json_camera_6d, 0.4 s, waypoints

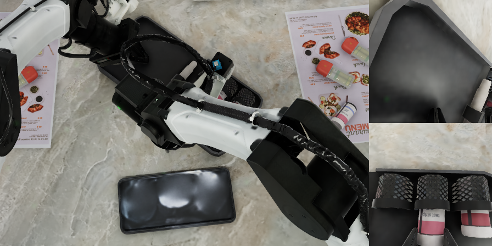R 50 -37 900, 43 -26 87, 80 56 -23, 24. L -82 -128 943, 64 27 72, 77 -12 -63, 0. Camera 850, 0 -36 -93
{"right": {"position": [0.050, -0.037, 0.900], "rotation": [0.426, -0.790, -0.441, 0.798, 0.557, -0.228], "gripper": 0.024}, "left": {"position": [-0.082, -0.128, 0.943], "rotation": [0.086, -0.955, 0.284, 0.767, -0.119, -0.630], "gripper": 0.000}}

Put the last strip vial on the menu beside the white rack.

{"right": {"position": [0.017, 0.002, 0.898], "rotation": [0.436, -0.830, -0.348, 0.822, 0.525, -0.219], "gripper": 0.000}, "left": {"position": [-0.093, -0.108, 0.962], "rotation": [0.087, -0.948, 0.306, 0.790, -0.121, -0.601], "gripper": 0.000}}
